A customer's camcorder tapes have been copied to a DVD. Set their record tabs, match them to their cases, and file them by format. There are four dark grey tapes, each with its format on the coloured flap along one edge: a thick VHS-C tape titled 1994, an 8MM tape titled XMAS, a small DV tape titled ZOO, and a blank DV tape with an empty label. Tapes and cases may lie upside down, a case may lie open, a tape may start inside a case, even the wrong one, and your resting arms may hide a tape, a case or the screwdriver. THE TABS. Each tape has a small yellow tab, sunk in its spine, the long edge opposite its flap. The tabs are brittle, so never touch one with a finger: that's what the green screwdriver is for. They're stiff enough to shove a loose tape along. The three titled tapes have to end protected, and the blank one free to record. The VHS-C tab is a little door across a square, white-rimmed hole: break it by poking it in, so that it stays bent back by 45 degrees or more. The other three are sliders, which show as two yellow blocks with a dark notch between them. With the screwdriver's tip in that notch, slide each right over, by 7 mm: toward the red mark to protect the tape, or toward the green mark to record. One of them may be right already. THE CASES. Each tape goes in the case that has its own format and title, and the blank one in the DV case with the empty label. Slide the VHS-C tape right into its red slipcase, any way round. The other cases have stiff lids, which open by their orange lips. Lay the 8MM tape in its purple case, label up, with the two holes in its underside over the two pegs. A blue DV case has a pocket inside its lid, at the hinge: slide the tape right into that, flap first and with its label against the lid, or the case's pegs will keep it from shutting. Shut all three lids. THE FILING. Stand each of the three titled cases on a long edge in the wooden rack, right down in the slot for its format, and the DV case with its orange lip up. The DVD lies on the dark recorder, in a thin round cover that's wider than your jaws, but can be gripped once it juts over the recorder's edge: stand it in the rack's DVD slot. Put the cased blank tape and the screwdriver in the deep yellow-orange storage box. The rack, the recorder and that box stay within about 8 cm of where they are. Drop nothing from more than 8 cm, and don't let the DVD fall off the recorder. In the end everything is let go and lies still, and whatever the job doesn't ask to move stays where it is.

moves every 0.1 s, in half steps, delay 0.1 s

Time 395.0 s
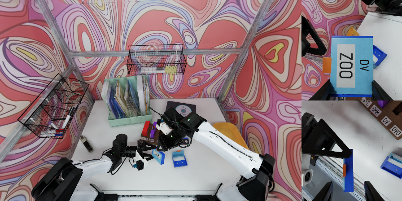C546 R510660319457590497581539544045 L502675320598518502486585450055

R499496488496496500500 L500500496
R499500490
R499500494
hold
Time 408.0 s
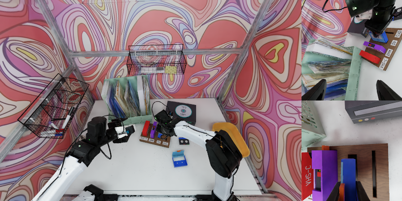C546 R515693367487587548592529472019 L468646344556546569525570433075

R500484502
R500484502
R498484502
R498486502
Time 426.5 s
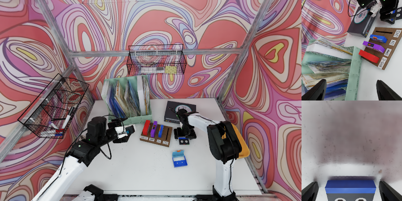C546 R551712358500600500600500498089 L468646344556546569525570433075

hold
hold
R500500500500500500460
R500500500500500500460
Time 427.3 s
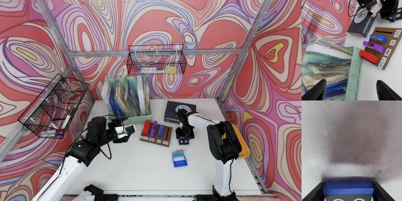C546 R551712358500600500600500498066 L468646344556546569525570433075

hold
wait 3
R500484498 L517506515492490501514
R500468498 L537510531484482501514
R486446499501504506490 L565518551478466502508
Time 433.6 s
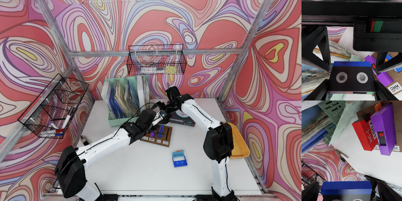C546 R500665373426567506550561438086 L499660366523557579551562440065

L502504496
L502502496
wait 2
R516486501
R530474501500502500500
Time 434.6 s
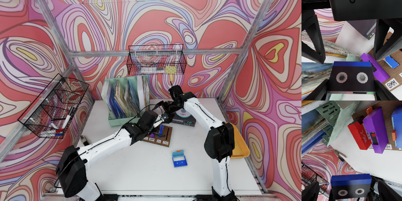C546 R508662373427569506550558436086 L503664361523564573538563432065

R599430487514516495500 L558576383466566571490
R617428482517522492500 L541578372462570576490
R638436472519528488500 L522572364463572578490
R650444469521534484500 L508568359461574578490
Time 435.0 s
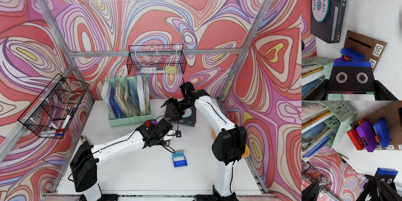C546 R524655372430570516544560433086 L515675343521582553490556418065

R651454461518536480500 L491560354461574580490
R651460455520536478500 L477552353461576580490
R646472443518538476500 L470544360463578580490
R645480433518540476500 L464536369465580579490
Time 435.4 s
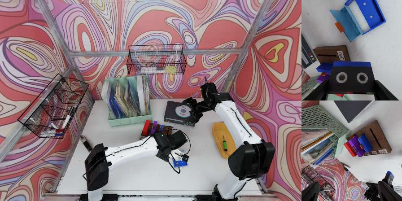C546 R545650366439573531537561430086 L518682325509593535448535422065

R638488424516540475500 L500536426483584564490
R636492420518540472500 L534540477500588548490
R627502413515542471500 L565538534517584531490
R622514407513544469500 L585534575530578517490
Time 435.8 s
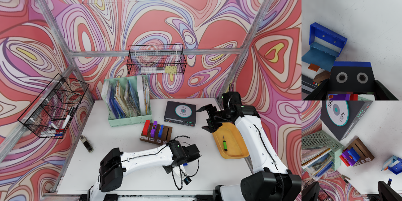C546 R567650354456577547527561426086 L524689313498596528414512451065

R614524400511544467500 L585522581533566509490
R610530398511546467500 L577512578533556505490
R597540397509546465500 L545502554525536506490
R591546398507546465500 L521498534515522507490
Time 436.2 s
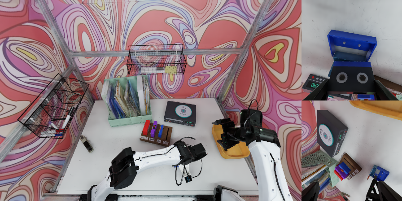C546 R584656336478579557516560422086 L537694323506591541403515483065

R573542413505540469500 L504496518509510507490
R562536430504534472500 L497498512505504506490
R541518462502520480500 L493502509503502506490
R529506483503512484500 L491502507501500508490
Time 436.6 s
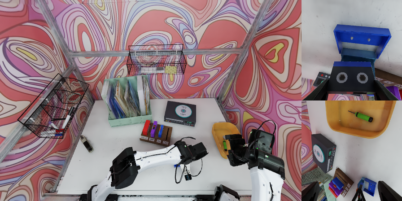C546 R593663322499580560508560421086 L539693325510589545402515490065

R520498496503506488500 L491504507501498506490
R514496499503506490500 L490504505
R514494501505504492500 L490504501
R512494501505504492500 L494502499
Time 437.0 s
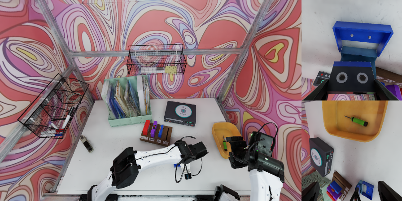C546 R595664320503580559507559420086 L539693326508589545401514491065

R510494501505504494500 L496502498
R508496501504502496500
R504496502
hold
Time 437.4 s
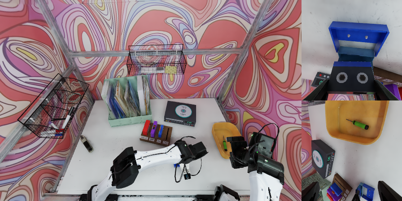C546 R596663320506579561508561421086 L538693326507589545401513490065

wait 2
L500504502496500500490
L501510506494500499490
L499510508494500499490
L499512508492500499490
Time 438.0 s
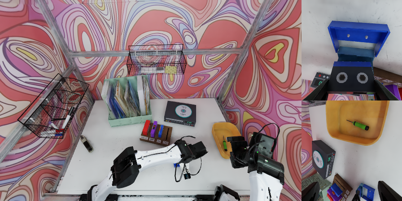C546 R596663320506579561508561421086 L538694327507589545401512490065

L499514506490502499490
L502514502490502499490
L504508500492504499490
L506502495494504499490
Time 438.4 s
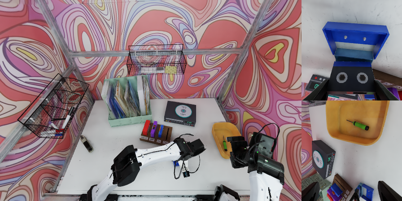C546 R596663320506579561508561421086 L537696329506591541401512488065

L506500495496504498490
L506498495
L504504498
L504510500
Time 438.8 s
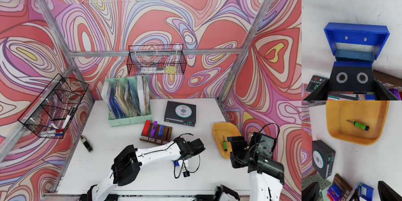C546 R596663320506579561508561421086 L537696329506591541401512488065

L502510502
L500510500
L500508500
L500508498
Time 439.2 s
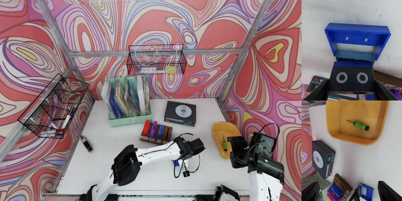C546 R596663320506579561508561421086 L538696329507591541401513489065

L496508500
L492508501
L488510501
L484508499
L488500499
L494492501
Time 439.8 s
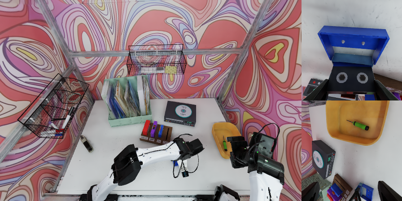C546 R596663320506579561508561421086 L536699329506592540401511489065

L500488500498500504490
L500490502497500510490
L504494500495502516490
L499506494494502523490
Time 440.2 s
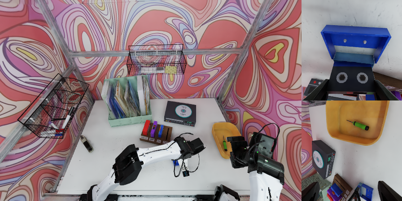C546 R596663320506579561508561421086 L538698330505592539401510489065

L485516493492502521490
L479518494491500517490
L475520492491500513490
L475526492489500513490
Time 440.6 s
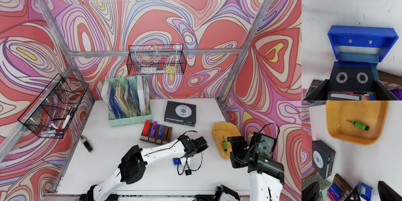C546 R596663320506579561508561421086 L540697331502592539401506489065

L475532494489500511490
L477534492489500511490
L477534492489500511490
L477534492489500511490
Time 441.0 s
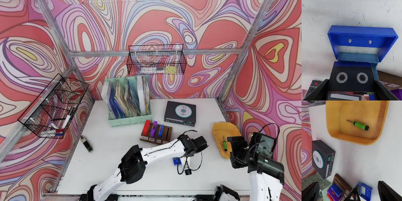C546 R596663320506579561508561421086 L540697331502593538401507489065

L477534492489500511490
L477534492489500511490
L477534492489500513490
L477532492489500513490
L477532492491500513490
L477534492491500513490
L477532492493500513490
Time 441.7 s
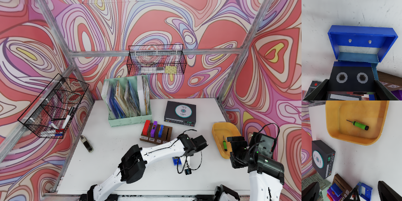C546 R596663320506579561508561421086 L540697331502593537401507489065

L477532492493500513490
L477524492493500513490
L477514492493500513490
L479506486495502508490
L482498481497502506490
L484490477500502502490
L484484473504502498490
L485476471509500493490
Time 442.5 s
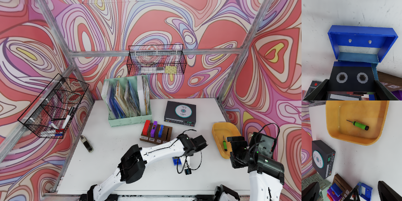C546 R596663320506579561508561421086 L540698331503593537401508489065

L489468471511500489490
L498468476509500489490
L505466484507498489490
L512456495509498487490
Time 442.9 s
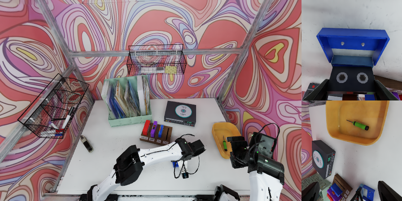C546 R596663320506579561508561421086 L536699327502593538401506490065

L512452497509496485490
L510454499509498487490
L510454499507498487490
L510456499507498489490
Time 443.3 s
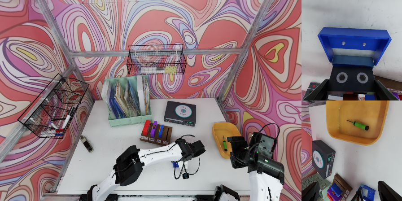C546 R596663320506579561508561421086 L537698327504592539401508490065

L508468497505498492490
L504484500
hold
L500504502
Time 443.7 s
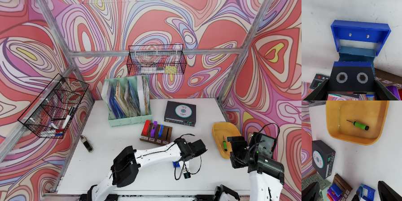C546 R596663320506579561508561421086 L538693327507591541401512489065

L500504502
L500504500
L500504500
L500504500
hold
L500504500
L500504500
L500504500
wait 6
L498506504498502500490
L497510508494502501490
L495512510492502499490
L493514515492502499490
L493512513494502501490
L493512509
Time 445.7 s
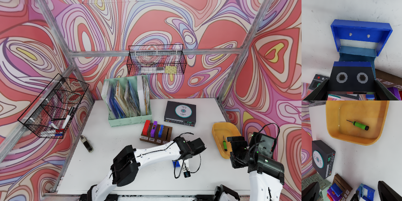C546 R596663320506579561508561421086 L538694328508591540402514489065

L494512501
L496512500
L496512500
L496512500
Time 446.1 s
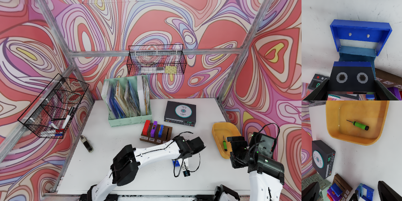C546 R596663320506579561508561421086 L538694329508592539402514489065

L494510501
L494510503
L496506502
hold
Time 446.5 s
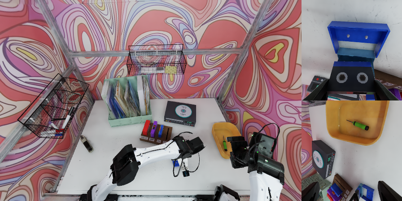C546 R596663320506579561508561421086 L537695329508592538401513490065

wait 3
L500504500
L500506500
L500508500
L500510500
L498514500
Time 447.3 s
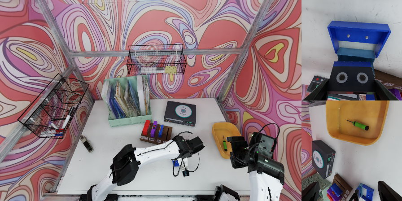C546 R596663320506579561508561421086 L537695329508592538401513490065

L498518502
L498516502
L500510502
L500506502
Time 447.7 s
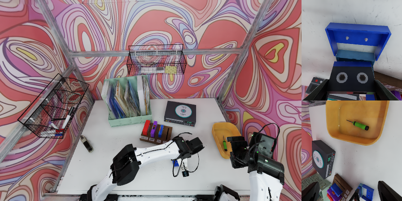C546 R596663320506579561508561421086 L537696329508592538401513490065

L498506502
L498506502
L498506502
L498506500
L498506500
L498504498
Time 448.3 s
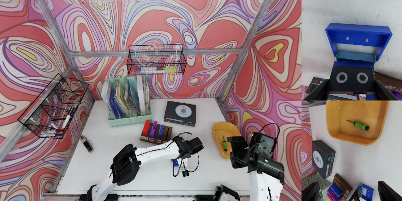C546 R596663320506579561508561421086 L537697329508592538401513490065

hold
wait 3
L498498500
L494500501
L492500501
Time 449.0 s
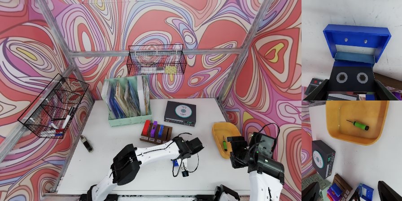C546 R596663320506579561508561421086 L537698329507592538401512490065

L490496503500500500490
L496488504
L498482504
L500482502
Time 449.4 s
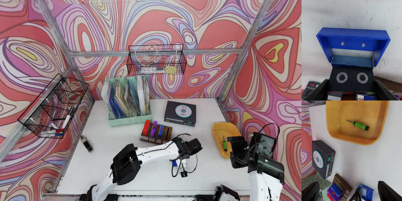C546 R596663320506579561508561421086 L535700329506593538401510489065

L500482502
L500482502
L500482502
L500482502
L500482500
L500482500
L502484500
L502486500
L502492500
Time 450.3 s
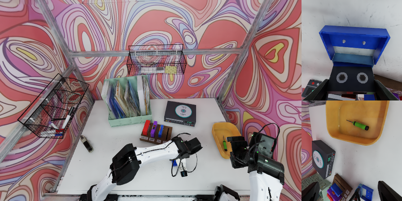C546 R596663320506579561508561421086 L535698329507592538401512490065

hold
hold
hold
L504502500499500506490
L508504497497502512490
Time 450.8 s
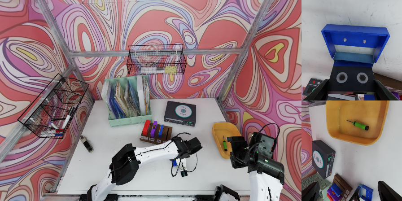C546 R596663320506579561508561421086 L535697329507592538401512490065

L510508499496502518490
L506530495492502525490
L491556493490502527490
L479562492488502525490
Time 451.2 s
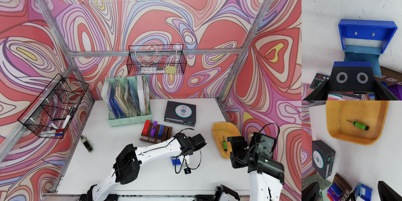C546 R596663320506579561508561421086 L539693331505593537401510490065

L479554494490500519490
L488548497491500513490
L494550499491500509490
L496550498491500509490
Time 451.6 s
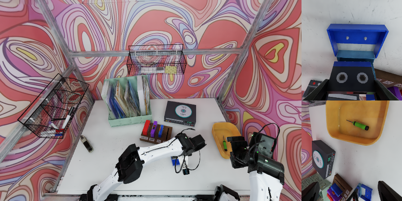C546 R596663320506579561508561421086 L537695330501594535401505489065

L496550498491502509490
L498548498493502509490
L498546496495502508490
L498544496495500508490
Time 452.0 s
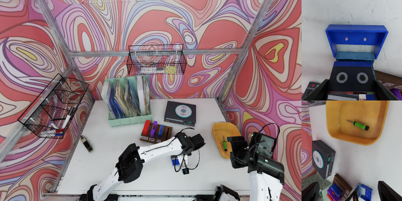C546 R596663320506579561508561421086 L537696330501594533401505490065

L498544496495500508490
L498538496497500508490
L498534496497500506490
L496532496497500506490
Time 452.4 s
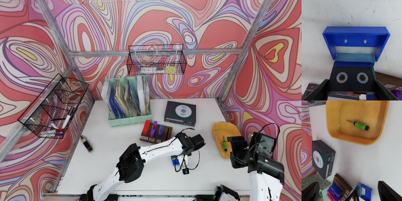C546 R596663320506579561508561421086 L537697331501594533401504490065

L495532494497500506490
L495532494497500506490
L495522494497500506490
L495514494497500506490
L497506490498500504490
L501496486500502502490
L502490482504500496490
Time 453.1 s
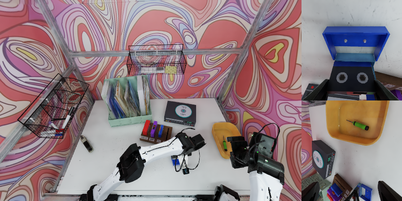C546 R596663320506579561508561421086 L537697331500594533401504490065

L502482480507500491490
L502476478511500487490
L504468476513498483490
L504468478509498485490
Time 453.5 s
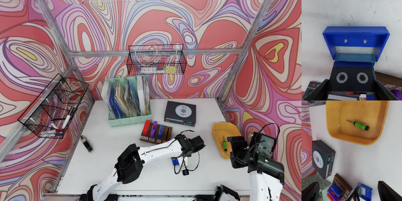C546 R596663320506579561508561421086 L537698330503593538401507490065

L506466481505498488490
L507466487503498490490
L505466490503500490490
L505466490503500492490
